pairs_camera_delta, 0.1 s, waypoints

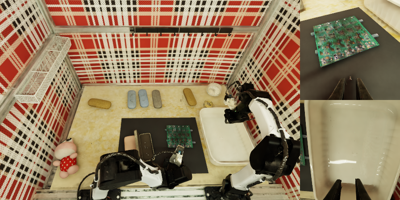R 420 113 848, -3 51 86, 99 -8 9, 20. L 145 304 857, 34 -29 89, 91 34 -24, 18. Camera 895, 1 -64 -77

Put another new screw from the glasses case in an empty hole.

R: position x=-1 y=+0 z=+0 rotation rx=-0.1 ry=+0.3 rz=-0.1 grip=+1 | L: position x=+2 y=+5 z=+16 rotation rx=-0.3 ry=-0.2 rz=-0.4 grip=+1
